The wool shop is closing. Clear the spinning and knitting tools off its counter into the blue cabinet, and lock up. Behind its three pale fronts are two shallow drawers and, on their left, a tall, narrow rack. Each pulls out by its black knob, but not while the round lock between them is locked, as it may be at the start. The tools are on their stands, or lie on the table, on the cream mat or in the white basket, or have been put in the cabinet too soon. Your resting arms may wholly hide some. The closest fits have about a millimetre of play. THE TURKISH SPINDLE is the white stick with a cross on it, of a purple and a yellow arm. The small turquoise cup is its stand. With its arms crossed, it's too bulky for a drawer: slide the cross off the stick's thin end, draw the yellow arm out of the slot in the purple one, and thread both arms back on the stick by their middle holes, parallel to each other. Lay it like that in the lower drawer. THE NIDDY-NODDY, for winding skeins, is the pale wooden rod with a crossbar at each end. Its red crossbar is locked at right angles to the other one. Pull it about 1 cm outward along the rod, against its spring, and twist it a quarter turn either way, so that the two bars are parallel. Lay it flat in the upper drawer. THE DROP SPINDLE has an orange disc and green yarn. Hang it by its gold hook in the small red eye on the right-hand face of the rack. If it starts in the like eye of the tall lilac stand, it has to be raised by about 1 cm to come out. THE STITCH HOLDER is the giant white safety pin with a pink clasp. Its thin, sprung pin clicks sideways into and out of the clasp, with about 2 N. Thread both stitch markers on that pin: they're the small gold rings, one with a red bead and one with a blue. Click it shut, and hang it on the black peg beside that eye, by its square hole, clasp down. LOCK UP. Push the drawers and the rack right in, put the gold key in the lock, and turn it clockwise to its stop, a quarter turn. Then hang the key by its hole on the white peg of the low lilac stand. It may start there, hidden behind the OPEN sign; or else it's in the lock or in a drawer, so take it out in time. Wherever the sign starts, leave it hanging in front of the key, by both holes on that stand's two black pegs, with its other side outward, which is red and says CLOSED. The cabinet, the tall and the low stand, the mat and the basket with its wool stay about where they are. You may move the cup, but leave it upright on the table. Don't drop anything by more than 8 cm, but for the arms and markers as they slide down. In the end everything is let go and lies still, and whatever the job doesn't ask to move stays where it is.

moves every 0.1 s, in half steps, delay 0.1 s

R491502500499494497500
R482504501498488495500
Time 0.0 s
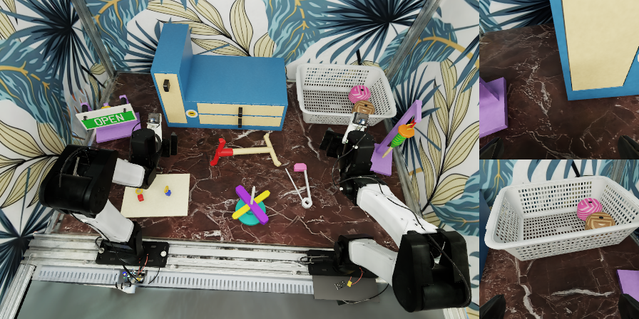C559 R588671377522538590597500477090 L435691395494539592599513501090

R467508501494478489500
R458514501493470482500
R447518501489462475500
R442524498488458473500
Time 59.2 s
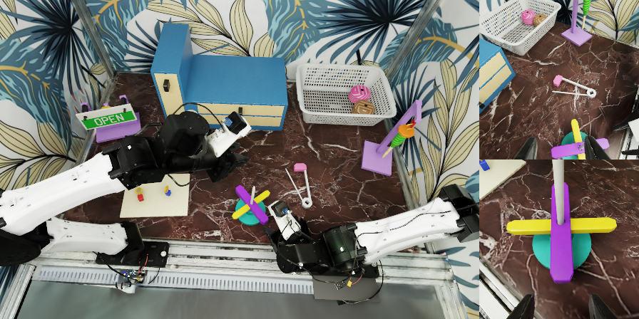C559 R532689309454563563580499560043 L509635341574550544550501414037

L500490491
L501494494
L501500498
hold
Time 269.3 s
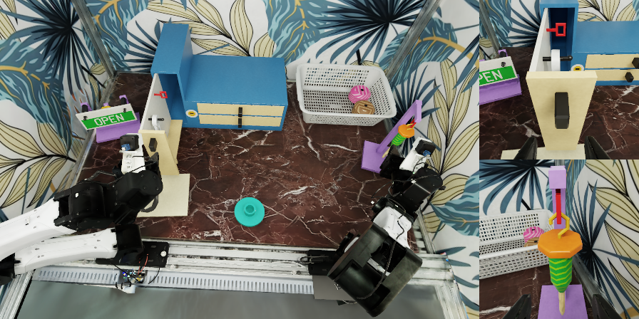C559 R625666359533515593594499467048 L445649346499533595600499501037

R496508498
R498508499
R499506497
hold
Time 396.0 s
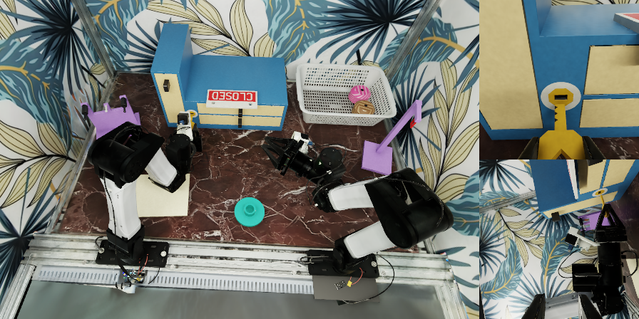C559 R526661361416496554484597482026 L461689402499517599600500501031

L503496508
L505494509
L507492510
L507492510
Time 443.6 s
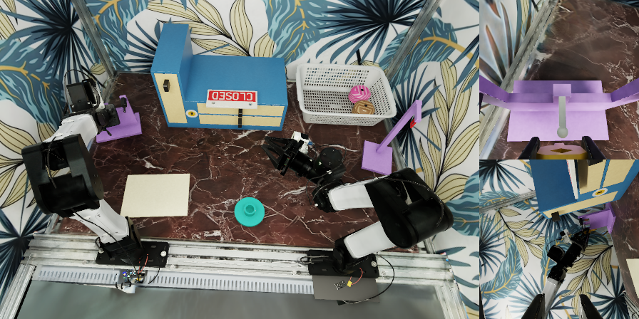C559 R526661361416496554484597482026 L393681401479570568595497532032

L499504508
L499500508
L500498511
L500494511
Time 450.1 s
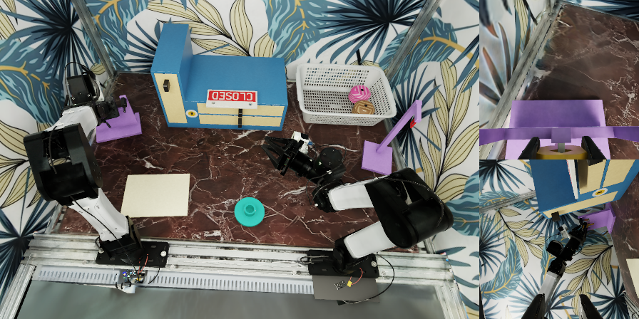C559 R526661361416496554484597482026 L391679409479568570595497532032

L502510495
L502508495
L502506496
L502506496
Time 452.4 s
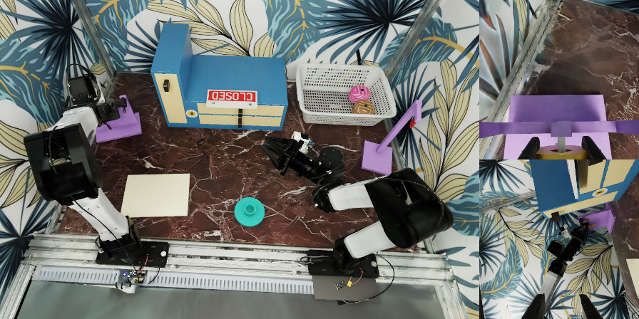C559 R526661361416496554484597482026 L391681408479570568595497532048

L499496502
L498492504
L499492502
L499492502
L499490497
L501490492
L506480481500500500500
L509470469
L512456457
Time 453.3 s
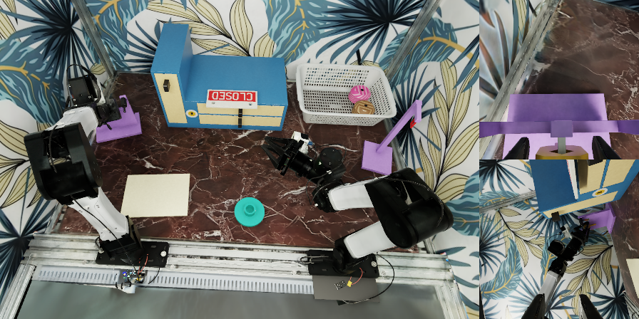C559 R526661361416496554484597482026 L391681407479570568595497532049

L515450452
L514460454
L512474457498500499500
L508494466
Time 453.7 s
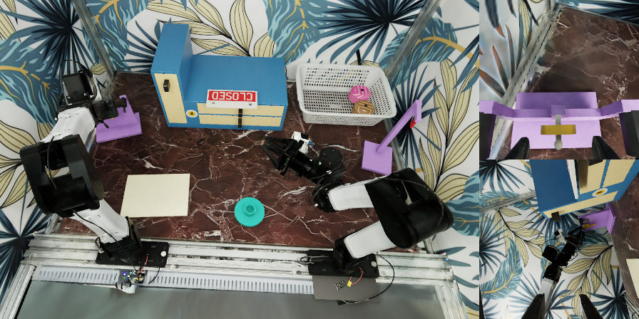C559 R526661361416496554484597482026 L393672403479568571595497532049

L506502472
L503506479
L502504481
L503502484
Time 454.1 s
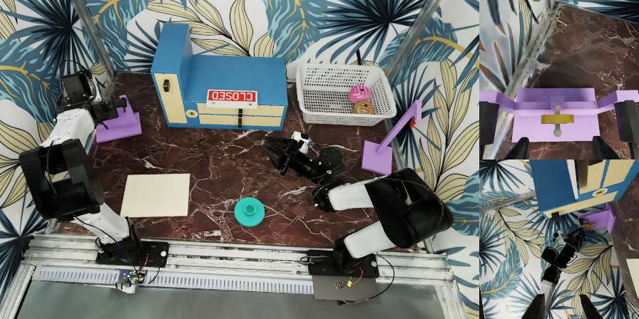C559 R526661361416496554484597482026 L393672402479568570595497532049

L501502483
L501500487
L500498491
L500500496
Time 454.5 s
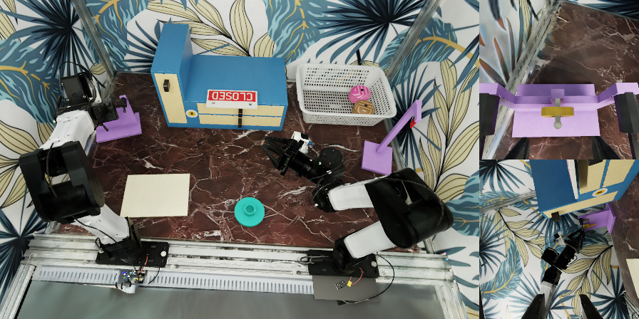C559 R526661361416496554484597482026 L394672400479569569595497532049

L499502497
hold
hold
hold
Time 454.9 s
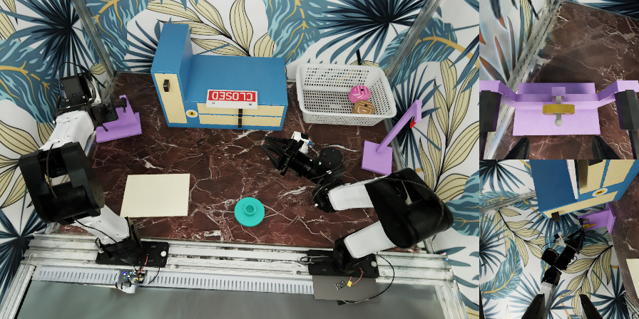C559 R526661361416496554484597482026 L394672399479569569595497532049

hold
L511492490502500496500
L523486477503498493500
L545476463511496485500
L563468456516494479500
L562472464516494479500
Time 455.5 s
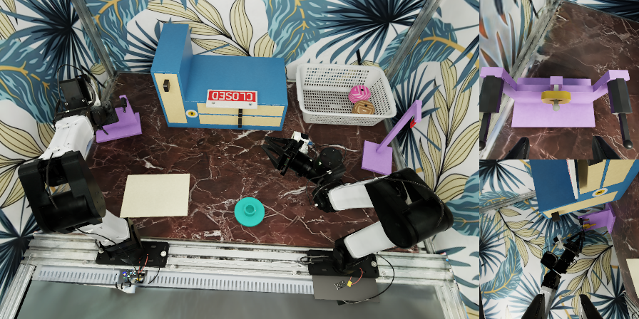C559 R526661361416496554484597482026 L398670393480567571594492534049

L571478477519494471500
L575486483523490467500
L567494488520490469500
L571492498523490467500
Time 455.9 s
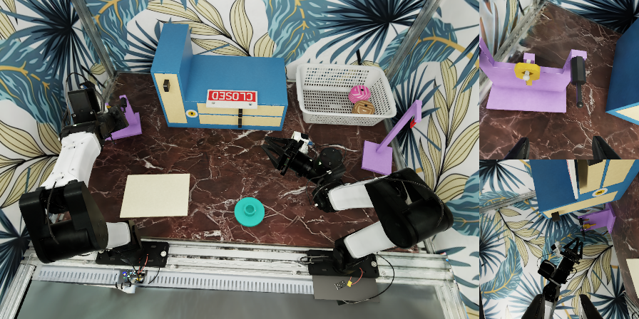C559 R526661361416496554484597482026 L410669388488564576591476534049

L572490510527486464500
L561496511523486468500
L567494516523486467500
L566488525529482465500
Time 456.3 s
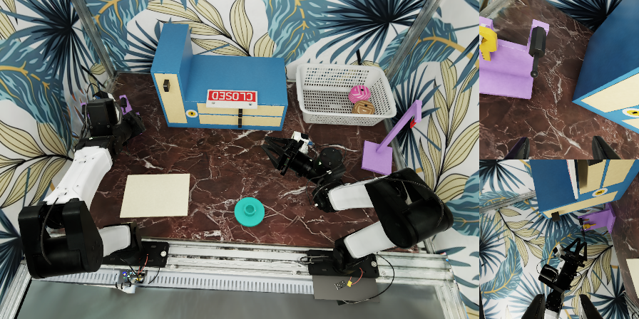C559 R526661361416496554484597482026 L423672387497559581585459533049

L553486523526482470500
L560488522525482467500
L561482525529480465500
L558486523525480467500
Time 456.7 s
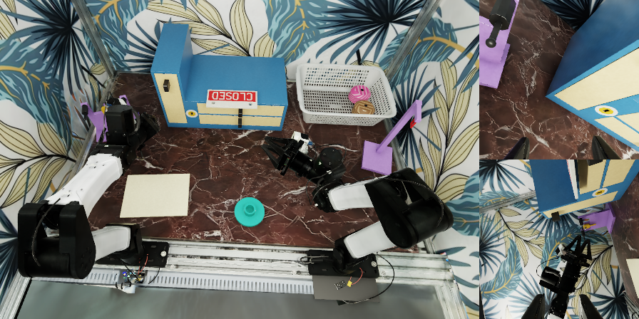C559 R526661361416496554484597482026 L434674388502552585576444533049

L564486524526480466495
L565484526527478464495
L555486524526478466500
L561486520525478463500
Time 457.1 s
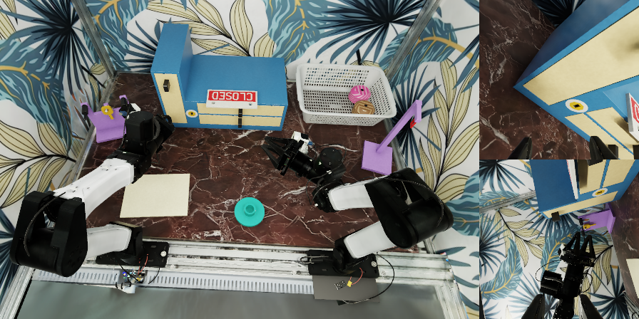C559 R526661361416496554484597482026 L448676389507545589565430530045

L563480521528476462500
L557480519527478464500
L562480514526478461500
L562480512527478459500
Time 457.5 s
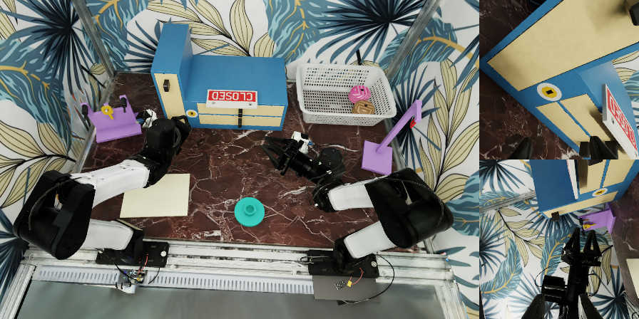C559 R526661361416496554484597482026 L461676390509536593552419526045

L557480510525478463500
L563482506526480461500
L563478506527478459500
L557478505526478461500
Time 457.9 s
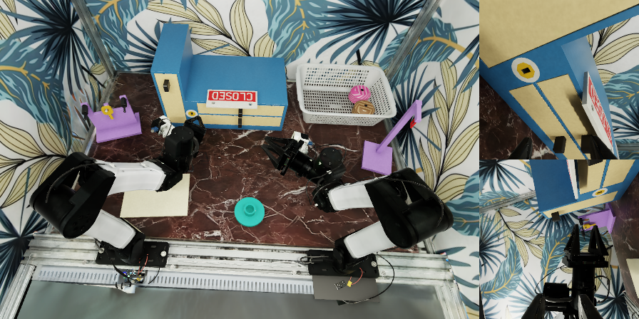C559 R526661361416496554484597482026 L473678390509527596537410522045

L566472509527478459500
L571462518529478454500
L565462520527480457500
L558472523523482462500
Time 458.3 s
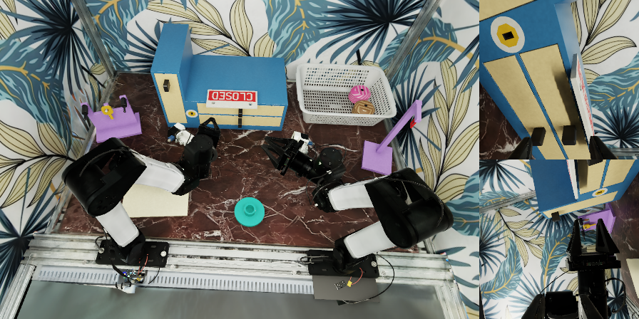C559 R526661361416496554484597482026 L486678391508517598521403515044

L543478526519484467500
L541484527517486472500
L534490522512488477500
L530494516511492481500
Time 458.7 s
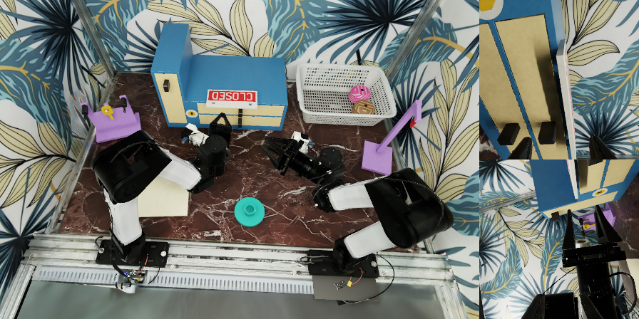C559 R526661361416496554484597482026 L493677395504509600509401508044

L522494510508494486500
L519498511507494490500
L519500513504494491500
L520502513504494491500
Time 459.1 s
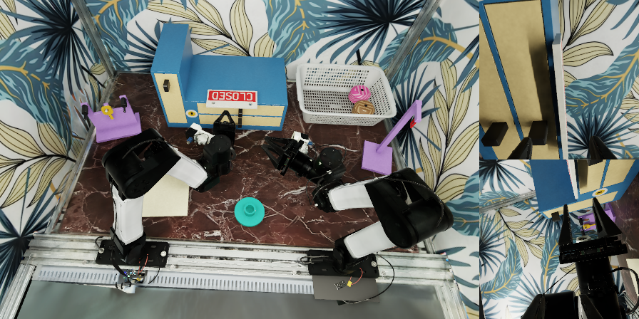C559 R526661361416496554484597482026 L496676397503505600503400505044

L520504513503496493500
L520508513503496493500
L519508511503496493500
L516506507502496495500
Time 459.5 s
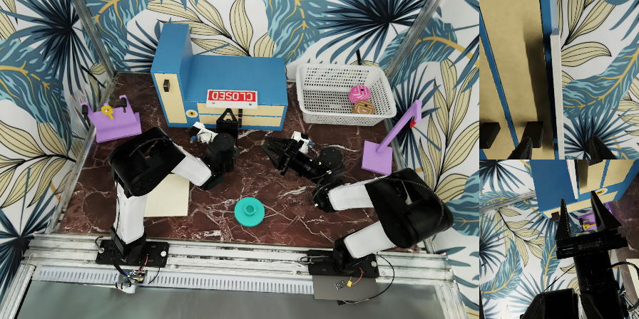C559 R526661361416496554484597482026 L498676399502504600501400504044

L512506503
L510504502
L508506501
L510506502
L510506502
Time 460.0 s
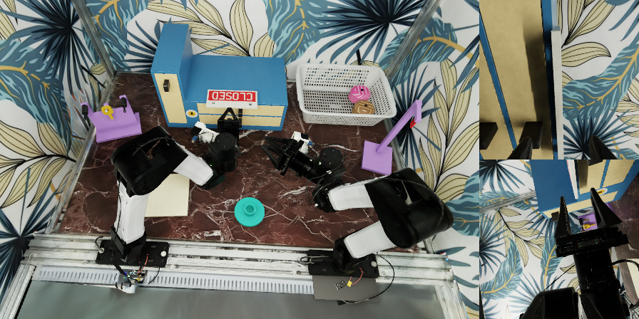C559 R526661361416496554484597482026 L499675399502504600500400504044

L508506501
L503506499
hold
hold
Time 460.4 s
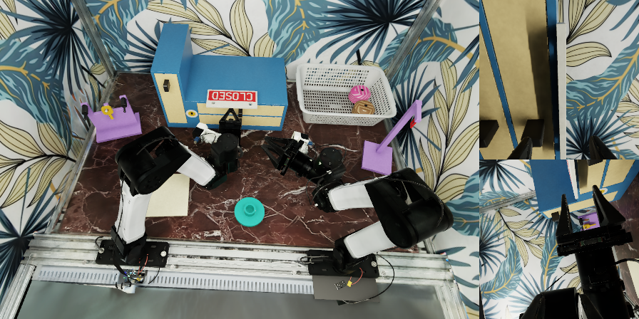C559 R526661361416496554484597482026 L500676399501503600499400503044

hold
hold
hold
L504502511
L506502522499504502500
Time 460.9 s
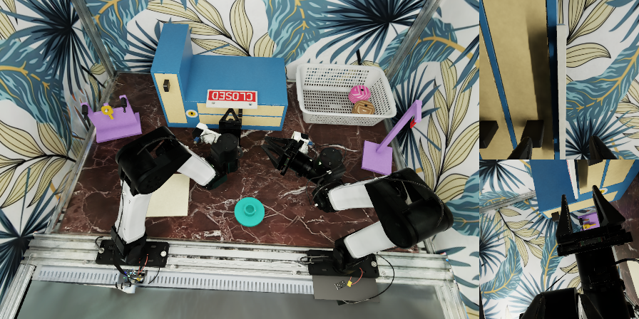C559 R526661361416496554484597482026 L500676399501503600499400503044

L505502533
L504502537
L501506538497502503500
L501508529
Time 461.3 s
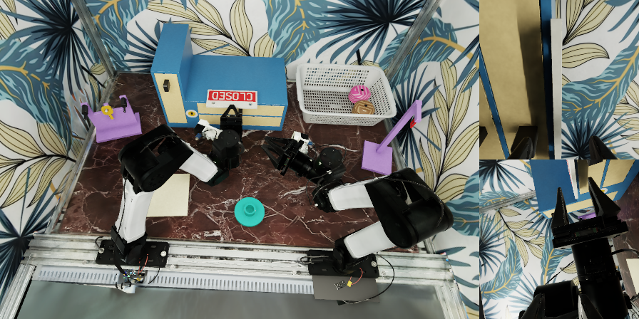C559 R526661361416496554484597482026 L501675404500502600497400502044

L503512523496504505500
L501512522496504505500
L500512524496502505500
L500510524496502505500
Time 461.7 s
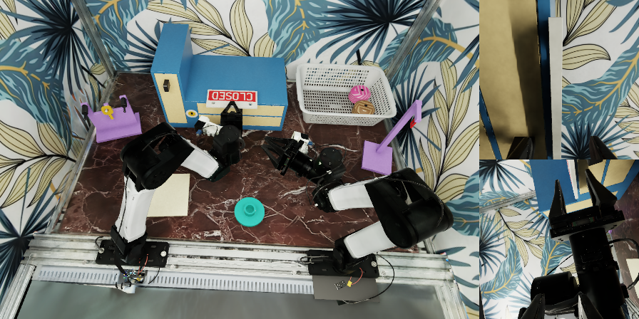C559 R526661361416496554484597482026 L501675407500502600497400502044

L499508522496504505500
L501510518496504505500
L501510513496504505500
L502510510497504503500
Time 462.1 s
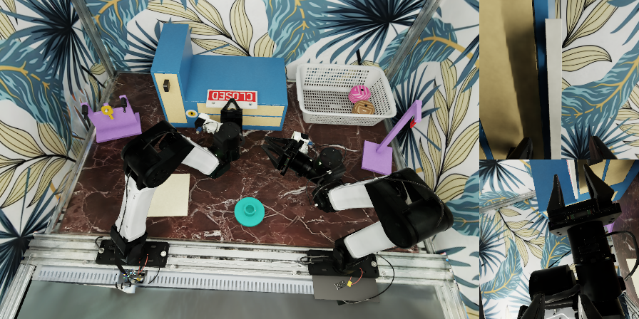C559 R526661361416496554484597482026 L501675409500502600497400502044

L501510507497504503500
L499510506
L499510506
L499508506
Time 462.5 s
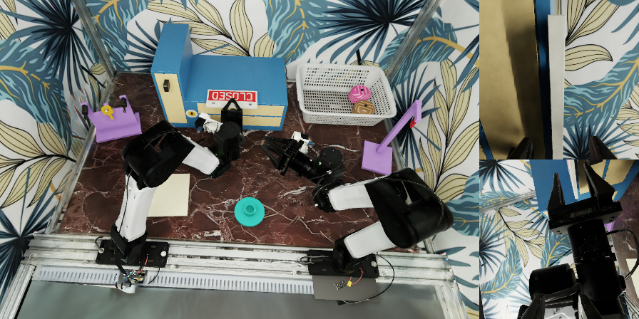C559 R526661361416496554484597482026 L501675409500502600497400502044

L498508505
L501506503
hold
hold
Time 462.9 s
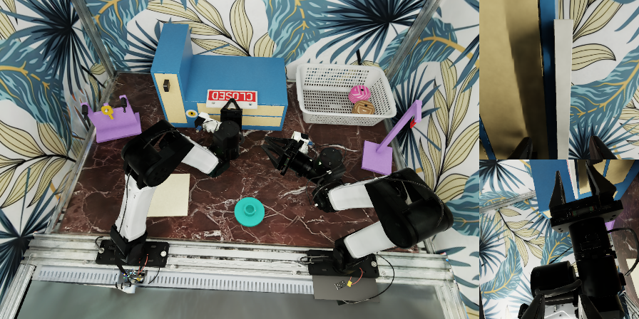C559 R526661361416496554484597482026 L501676410501503600498400503044

hold
hold
L500498500500500500460
L500498500500500500460
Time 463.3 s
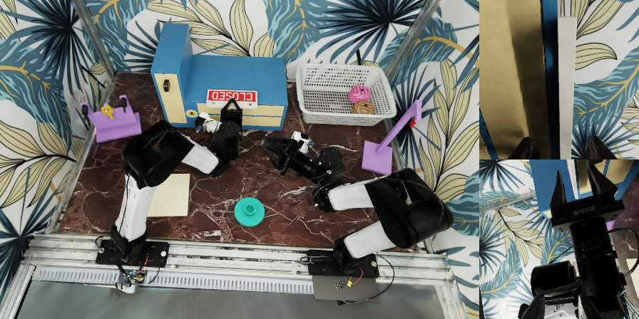C559 R526661361416496554484597482026 L501677410502504600499400504025

L500498500500500500476
L497506497498500504494
L497504497499500502494
L497504497499500502494
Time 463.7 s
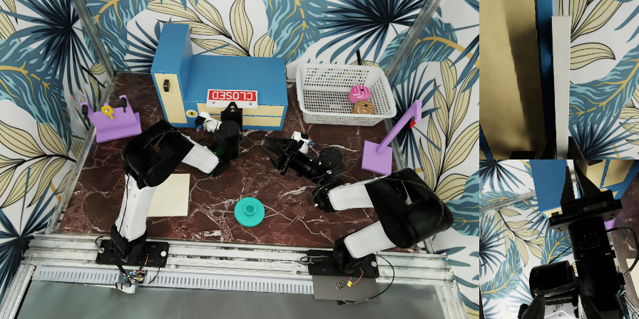C559 R526661361416496554484597482026 L501676410502503600498400503007

L497504497
L496504498
L497504497
L497504497
L498504499
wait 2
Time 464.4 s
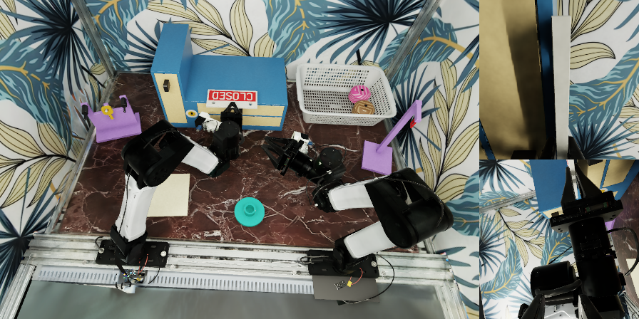C559 R526661361416496554484597482026 L501676410502503600499400503007

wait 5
L498496499
L498490499497498501494
L495474487498500504494
L492458474
L484454447499510508494
L479452428501516512494
L486454433504516511494
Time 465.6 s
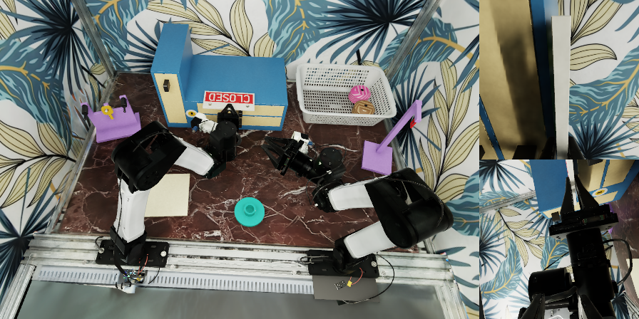C559 R526661361416496554484597482026 L496674404503507600503400507007

L484460436505520513494
L480468437505524518494
L475472437505524519494
L472470440505530524494
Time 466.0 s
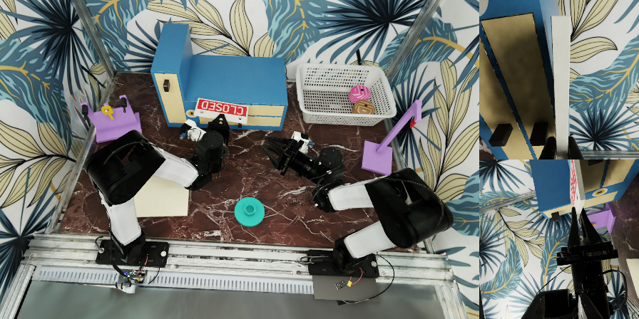C559 R526661361416496554484597482026 L490675392511512599514401510007

L469468442503536528494
L458474447503540534494
L458478451502544536494
L466486454501546538494
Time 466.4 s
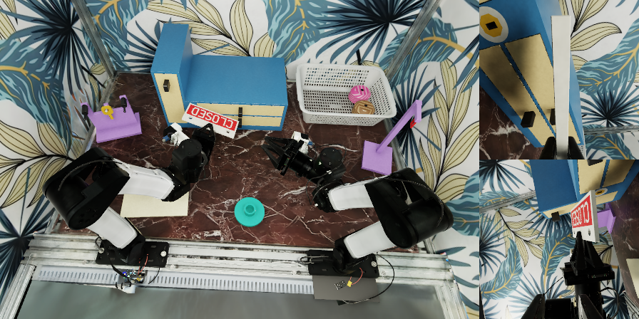C559 R526661361416496554484597482026 L480673384523517596529405509007

L470492454498550540494
L471494457498550540494
L473496457498552540494
L474502456498554540494
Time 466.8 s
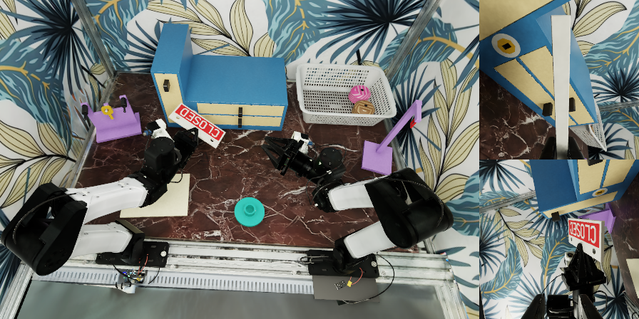C559 R526661361416496554484597482026 L469672379536525590546412506007

L474506454495554541494
L477508448494558539494
L481504448493560536494
L481486454498558534494
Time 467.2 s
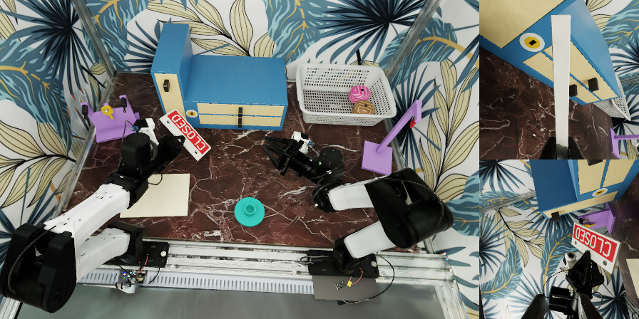C559 R526661361416496554484597482026 L459677373545541579563422504007

L478474462503558534494
L472468464507556534494
L468468468509554534494
L465472469510554537494
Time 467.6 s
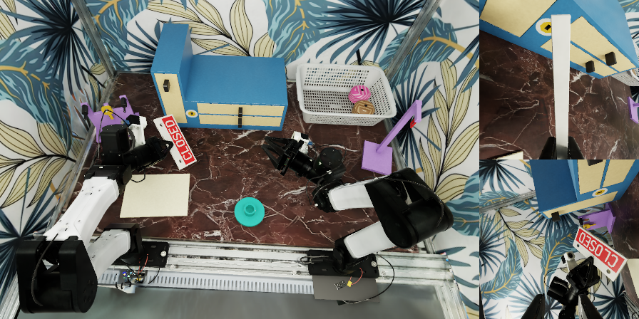C559 R526661361416496554484597482026 L450677370551553567574433496007

L465474471509554539494
L463472475511554540494
L464472478514556539494
L461474479513556541494
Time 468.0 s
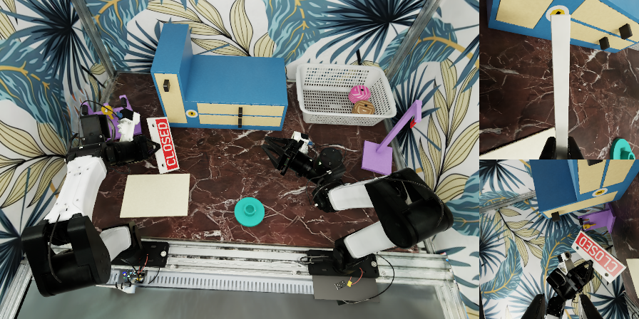C559 R526661361416496554484597482026 L441676368552565555583447483007

L460476482513556541494
L456476485512556542494
L451480487511554544494
L446486489508552545494
